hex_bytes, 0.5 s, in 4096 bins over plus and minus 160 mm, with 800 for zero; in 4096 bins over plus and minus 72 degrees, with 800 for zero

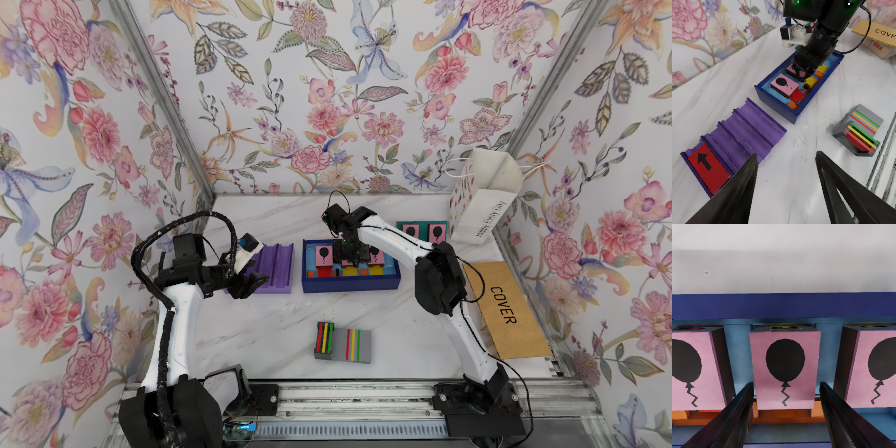R 45 809 518, 0 98 18, 100 -1 4, 68. L -206 670 397, 57 63 52, 68 0 -74, 62. Camera 881, 0 77 64, 100 0 0

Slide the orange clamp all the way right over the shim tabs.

85E7F067180B80880544980080080080080080055E
